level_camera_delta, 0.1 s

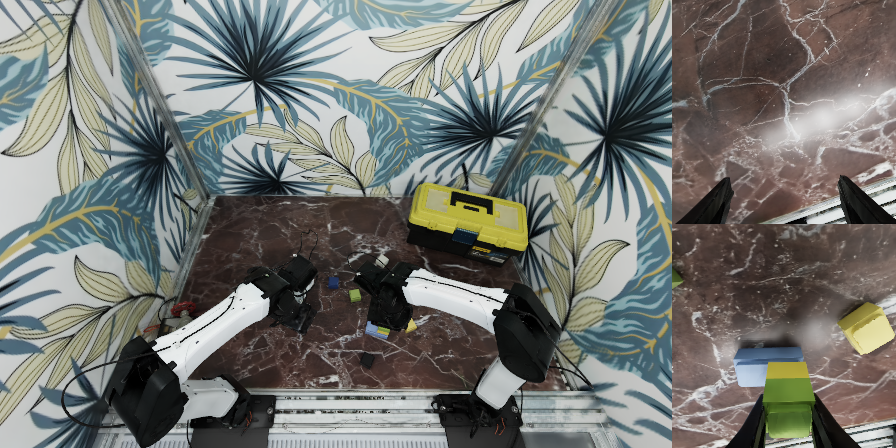R 142 822 308, 1 100 -1, 96 -1 -27, 31. L -106 776 307, 6 99 15, 90 1 -43, 78. Camera 885, 1 78 63, 100 -1 0

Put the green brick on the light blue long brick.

R499499498500499500483 L500500500500500500501
